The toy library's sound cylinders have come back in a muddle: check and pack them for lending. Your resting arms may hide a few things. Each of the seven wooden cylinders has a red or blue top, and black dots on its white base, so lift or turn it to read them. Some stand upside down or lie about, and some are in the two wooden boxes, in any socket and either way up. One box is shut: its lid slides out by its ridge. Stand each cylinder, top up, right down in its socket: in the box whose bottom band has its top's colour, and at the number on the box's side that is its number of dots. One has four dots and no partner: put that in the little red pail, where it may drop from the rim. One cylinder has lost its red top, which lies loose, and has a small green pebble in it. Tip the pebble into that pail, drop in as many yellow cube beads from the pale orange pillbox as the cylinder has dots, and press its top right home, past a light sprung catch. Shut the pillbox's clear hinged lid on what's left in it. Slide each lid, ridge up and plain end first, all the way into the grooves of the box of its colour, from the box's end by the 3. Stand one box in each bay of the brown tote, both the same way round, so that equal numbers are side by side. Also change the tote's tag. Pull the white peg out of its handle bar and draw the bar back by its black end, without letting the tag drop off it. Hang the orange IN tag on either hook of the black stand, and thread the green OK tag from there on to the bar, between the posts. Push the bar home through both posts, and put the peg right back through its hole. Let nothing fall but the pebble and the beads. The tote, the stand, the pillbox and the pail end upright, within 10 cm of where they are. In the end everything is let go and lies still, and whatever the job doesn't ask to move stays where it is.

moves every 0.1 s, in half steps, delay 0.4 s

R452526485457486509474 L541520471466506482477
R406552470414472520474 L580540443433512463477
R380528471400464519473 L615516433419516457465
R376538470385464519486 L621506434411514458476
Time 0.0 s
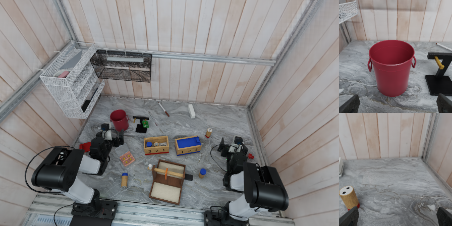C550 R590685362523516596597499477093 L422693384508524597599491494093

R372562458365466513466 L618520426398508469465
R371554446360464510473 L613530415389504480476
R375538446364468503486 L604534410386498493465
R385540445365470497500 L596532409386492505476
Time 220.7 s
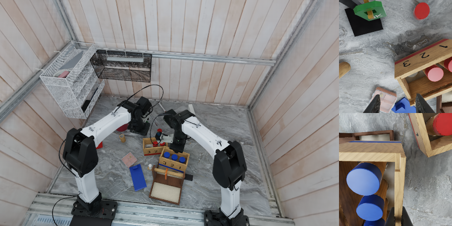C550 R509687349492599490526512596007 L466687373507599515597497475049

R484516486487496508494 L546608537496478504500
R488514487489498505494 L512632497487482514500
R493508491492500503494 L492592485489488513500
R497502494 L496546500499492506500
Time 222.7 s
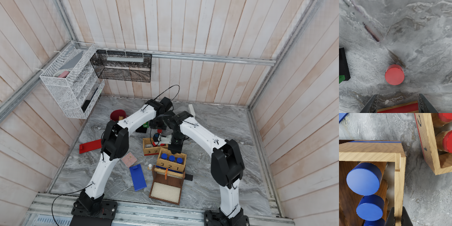C550 R506689348487598485521517596007 L484706388502599516600499491049

R491518475 L498534516
R489502489 L498538516
R489496507507500507494 L496524515
R493504509507502505494 L495512511
R495510509507502505494 L495518507
R493512509507502505494 L494526505
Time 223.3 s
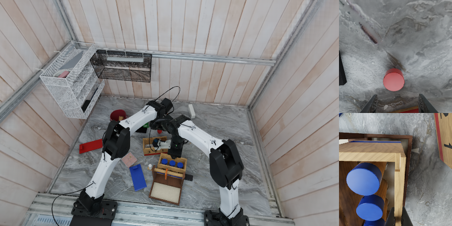C550 R506694343491598481519521596007 L485710389502599516600500491049

R493504511507502505494 L493534505
R493496511507500505494 L490542503
R493492511505500506494 L490536501
R493492511505500506494 L490528499
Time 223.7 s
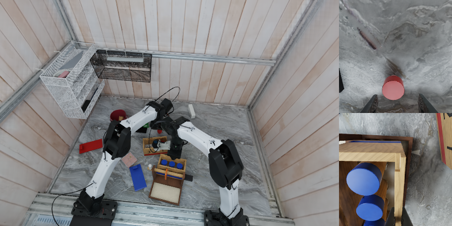C550 R506697343491598481519520596007 L485711391503598518600498491049

R496492517507500505494 L492518497
R498492520507500505494 L492514497
R499494526505500506494 L489514495
R501494530505500506494 L489514495
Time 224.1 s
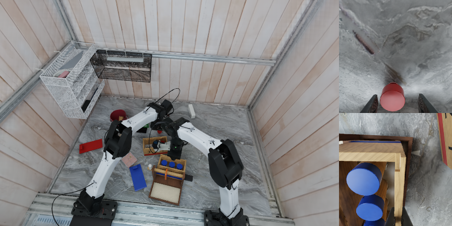C550 R506697343491598481519520596007 L485714392503598517600499491049

R511494527505500506494 L491512495
R518496518505498506494 L496504498
R513498511
R511498509504496502494
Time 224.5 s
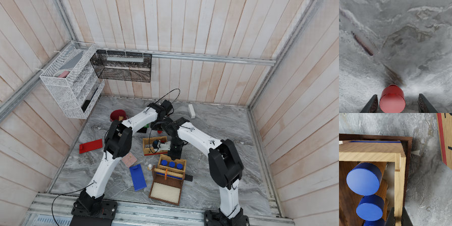C550 R506697344490598482520520596007 L485715392502599517600499491049

R505498506513496492494
R500504500521498486494
R500506498522498483494
R500508500522500483494
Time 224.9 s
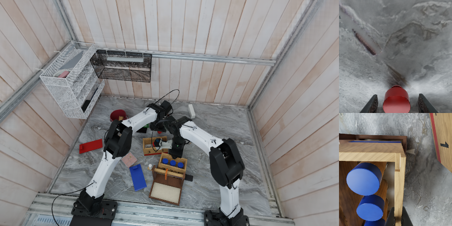C550 R507697345488597481520521596007 L484716392502599516600499491049

R500510502519500486494
R500512500517500486494
R498512498515500486494
R496514496515500488494
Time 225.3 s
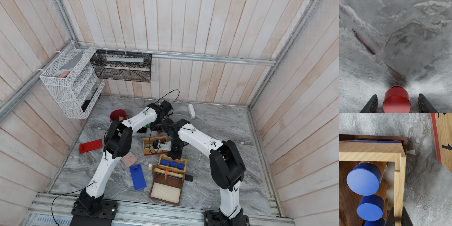C550 R506697344493599488520514597007 L484716392502599516600500491049

R498512498511500491494
R500510500507498495494
R500510502
R500508504
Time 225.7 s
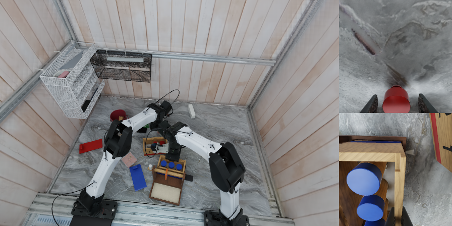C550 R505698343498600494522506597007 L484716391502599516600499490049

R500508504
R500508504
R500508504
R500508504
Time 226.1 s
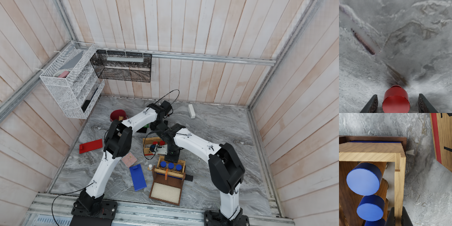C550 R505698342500600496522504598007 L484716391502599516600499490049

R500508504
R500508504
R502508504
R500504502500500498494 L500498500500498500470
R500500500 L500500500500498500470
R500500500500502500514 L500500500500500500485
R500500500500502500513 L500498500500500500491
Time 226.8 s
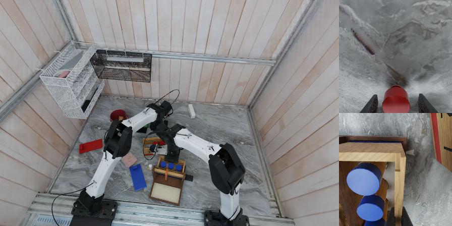C550 R505698342500600497522503598007 L484716391502599516600499490049

R500500502500502500510 L500500500500500500491
R498498504 L500498500500500500491
R498496504
R498496504
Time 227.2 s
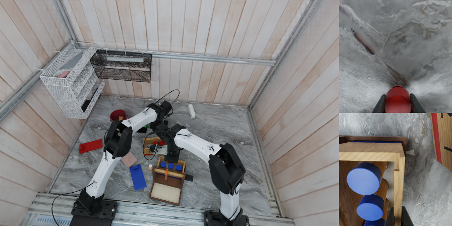C550 R505698342500600496522504598018 L484716391502599516600499490029

R498496504 L500474500
R498496504 L500450500
R498496504 L502450502
R498496504 L504460504
R504474498498500498500 L475432493502484498490
R509452493496500496500 L450392484506466495490
R506436497498500498500 L419354481511448491490
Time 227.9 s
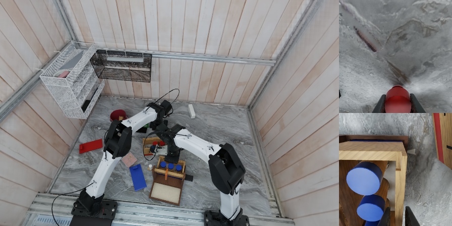C550 R505698342500600496522504597018 L484712391502599516600499490029

R502432500500500500500 L395330482517434486490
R506452495 L373350480517422488490
R509472491 L358388476513414490490
R538486482496538496482 L348442469507406493490
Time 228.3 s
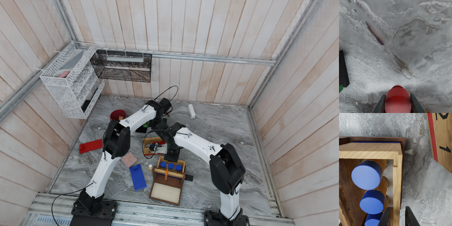C550 R504693343499600497522503597018 L480705389501599514600499501029

R562484479496576496482 L343474468506402495490
R582480475498598496494 L350510471504404498490
R590478478498606496500 L359532478506408499490
R588482476498606496500 L381570477498424504490
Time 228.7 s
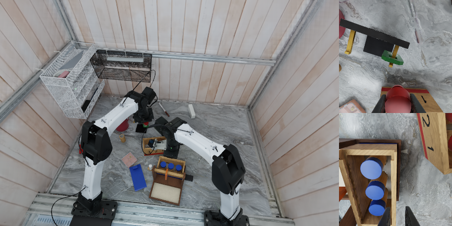C550 R504688343499600497525503597006 L461686384501598521591491541029

R586488474498606496500 L399596475491438509490
R584492474498606496500 L438564489497462508490
R584490474498604496500 L468530504503480506490
R580490477500600496500 L489506513507492505490
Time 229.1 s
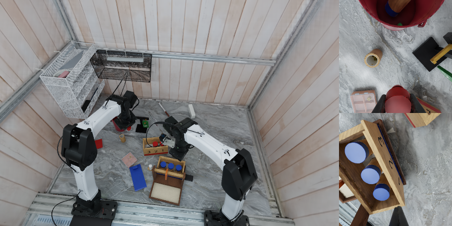C550 R518684340498600498568503574000 L438693377492599512563496578029

R580490477500594496500 L493500511507496505490
R578492477500592496500 L493500505505496506490
R578492477500592496500 L492500503503498506490
R556496482500566496500 L492500501
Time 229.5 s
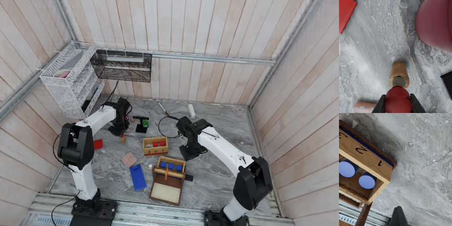C550 R532682337497600499595503530000 L432701375489599508550499586029

R532502484498540496500 L494500501
R515506488498518496500
R511508489496508496500
R509508489498504496500
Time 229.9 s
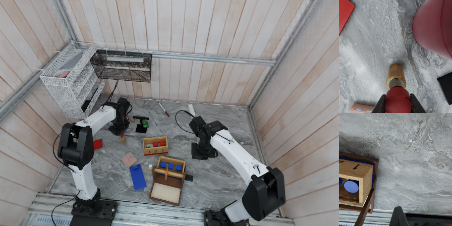C550 R544680333496600502599504486000 L431701376488599510549498587029

R509506491
R507504491
R506500497
R506500497
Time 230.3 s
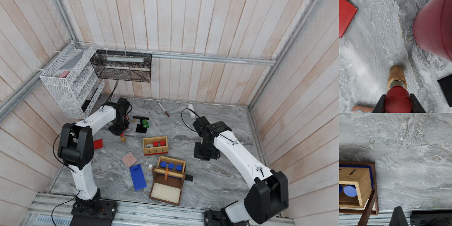C550 R544680332496600501598504479000 L431701376487599510549498587029

R506500499
R504500500
hold
hold
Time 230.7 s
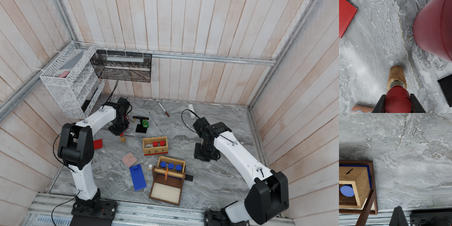C550 R545681331496600501598504478000 L431701376487599510549498587029

hold
hold
hold
L500502498
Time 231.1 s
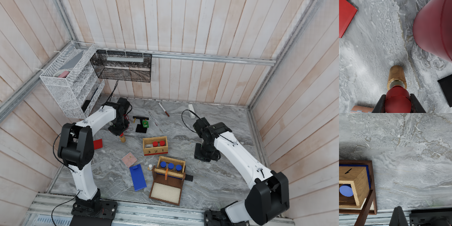C550 R545681331497600501598503478000 L431701376487599510549498587029

L500502498500500502490
L500508498
L500510502
L498514502
L498516504
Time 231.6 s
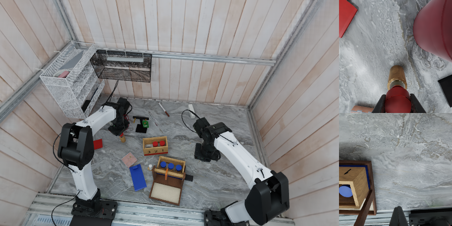C550 R545681331497600501598503478000 L431702375486599509549499587029

L499512506
L499506506
L499502506
L498500504
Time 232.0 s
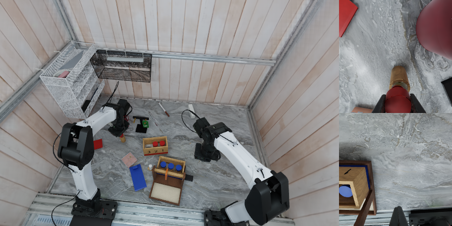C550 R545681331497600501598503478000 L431704375486599509549499587029

hold
hold
hold
hold
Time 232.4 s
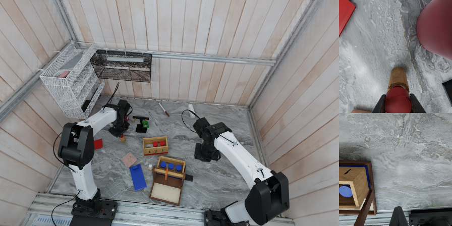C550 R545681331497600501598503478000 L431704375486599509549498587029

L500506502
L500512502
L500514500
L500516500
L500516502
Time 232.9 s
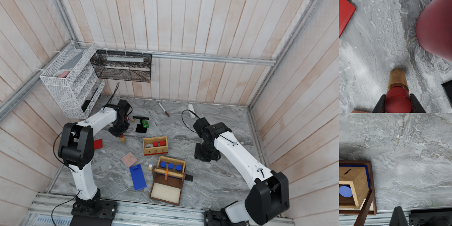C550 R545681331497600501598503478000 L430704376486598510549498587029

L500516500
L500514500
L500508500
L500508500
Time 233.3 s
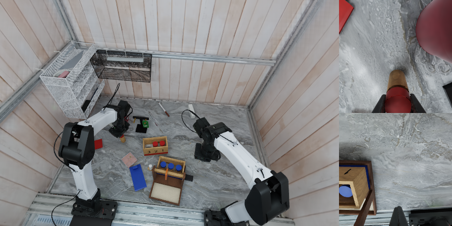C550 R545681331497600501598503478000 L430706376486598510549498587029

L500508500
L500508500
L500508500
L500508500
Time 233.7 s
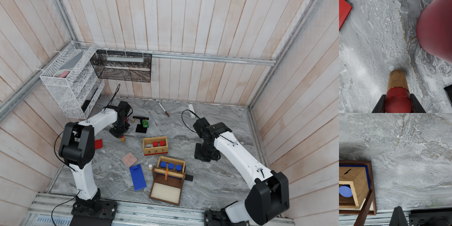C550 R545681331497600501598503478000 L430707376486598510549498587029

L500508498
L499482488494500501490
L495458476490500501490
L497428476490500501490
L500398480492500501490
L508370501502500498490
L514354513510500497490
L513388505508500497490
L507430489
L499468476
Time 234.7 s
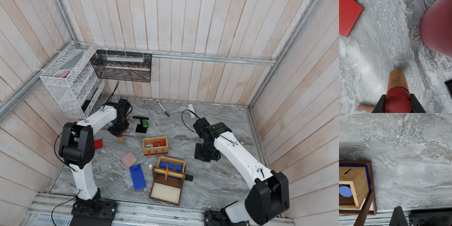C550 R545681331497600501598503478000 L430698375485599506549502587029

L498474478
L498472486
L501472490
L501472494
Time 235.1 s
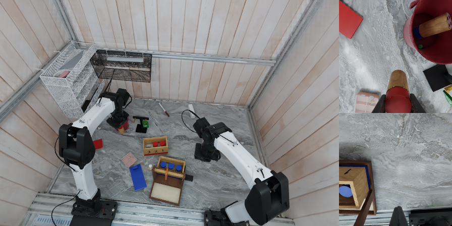C550 R545681331497600501598503478000 L432687377485598510549499587029

L502472500508500497490
L502476502508500497490
L502482504506500497490
L502494504
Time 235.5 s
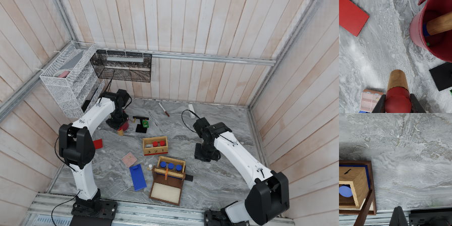C550 R545681331497600501598503478000 L431687375485599507549502587029

L502502504
L502506500
L502506500
L502506500
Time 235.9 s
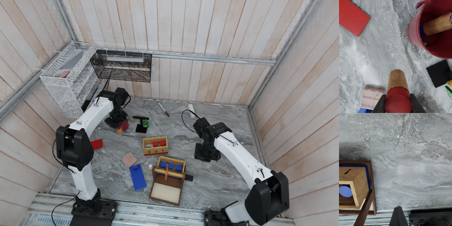C550 R545681331497600501598503478000 L431683376486598511549498587029

L502506500
L502506500
L502506500
L502506500
L502506500
L500506500
L500504500
L500504500
L500504500
L500506500
L521494492494540501490
L542482481488580501490
L558478475486604502490
L561472473486612502490
L558468475488612501490
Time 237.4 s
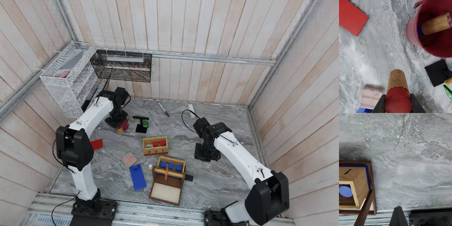C550 R545681331497600501598503478000 L432683376486598511551498586029

L556464478492612501490
L556466480494612501490
L558470477494614499490
L558472477494614499490
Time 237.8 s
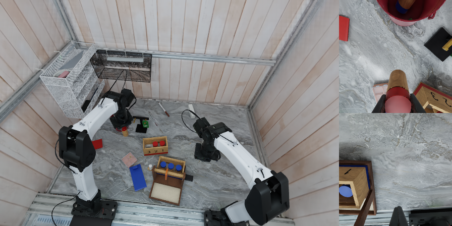C550 R545681331497600501598503478000 L440683372490599508586504551029

L560474479496614498490
L560480479496612498490
L560486479496612498490
L560492481496612496490
